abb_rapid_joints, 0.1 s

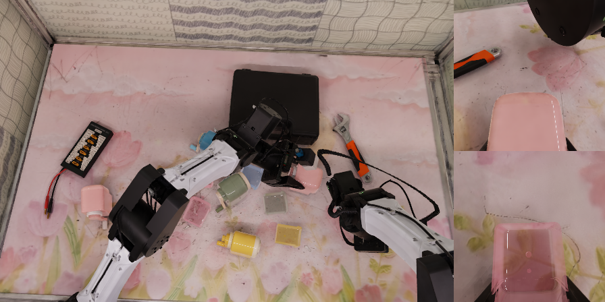R joints 16 96 44 -50 34 112, 213 -340 22, -4 -59 -81, -100 6 0, 54. L joints -40 138 102 -19 51 49, 342 -150 61, -22 -84 -50, -97 26 -1, 54. Camera 77 22 911, 35 1 -94, 5 -100 0
T_ROB_R: MoveAbsJ [15.6,95.9,43.6,-50.2,34.0,112.4], vmax, fine, tool0;
T_ROB_R: g_MoveTo 54.2;
T_ROB_L: MoveAbsJ [-40.4,138.1,102.2,-18.7,50.6,48.5], vmax, fine, tool0;
T_ROB_L: g_MoveTo 54.1;

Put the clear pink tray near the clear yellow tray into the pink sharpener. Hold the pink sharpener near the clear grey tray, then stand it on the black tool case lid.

T_ROB_R: g_MoveTo 13.1;
T_ROB_L: g_MoveTo 12.7;
